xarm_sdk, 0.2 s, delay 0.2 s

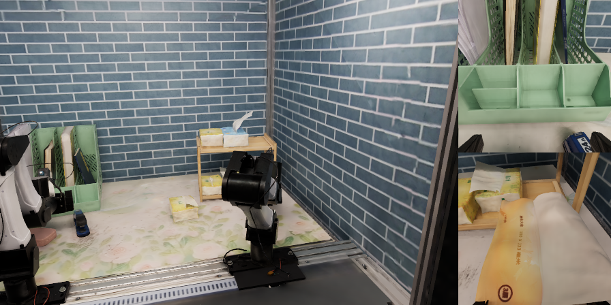R 260 -393 91, 90 -15 -40, -17 -99 -1, 69. L 367 314 105, 97 7 -22, 8 -100 1, 93. Camera -765 -41 581, 93 -21 -30, -23 -97 -1
right.set_servo_cartesian([260.0, -392.6, 91.0, -179.0, -66.3, -10.4])
right.set_gripper_position(631)
left.set_servo_cartesian([366.8, 314.1, 105.0, 177.5, -77.4, 6.8])
left.set_gripper_position(850)

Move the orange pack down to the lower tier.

right.set_servo_cartesian([264.6, -397.1, 101.5, -179.3, -67.8, -11.2])
right.set_gripper_position(433)
left.set_servo_cartesian([366.9, 314.0, 105.1, 177.4, -77.4, 6.8])
